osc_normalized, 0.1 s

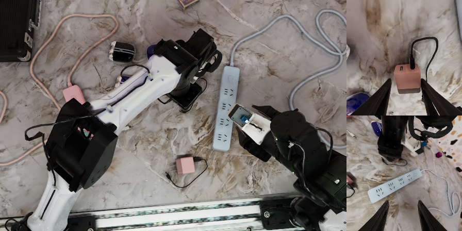R 218 -178 127, 64 30 -71, 69 -64 35, 57. L 325 -29 22, 4 -5 -100, -71 -70 1, 58. Camera 73 13 813, 24 -3 -97, -9 -100 1

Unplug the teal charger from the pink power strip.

[0.000, 0.000, 0.000, 0.000, 0.000, 0.000, -0.23, -0.001, 0.003, 0.000, 0.000, 0.000, 0.000, -0.24]
